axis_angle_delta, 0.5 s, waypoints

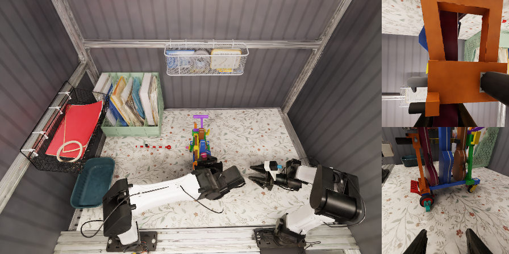R 245 -224 108, 34 93 -15, 94 -35 -1, 46. L 256 4 238, 90 10 -42, -12 99 -2, 24. Camera -107 67 894, 63 -1 -78, -2 -100 0

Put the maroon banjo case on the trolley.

right position: 0.0 0.0 0.0; rotation: 0.35 0.94 0.01 0.2
left position: 0.0 -0.1 -0.1; rotation: -0.10 0.88 -0.46 0.7; gripper: 4.7
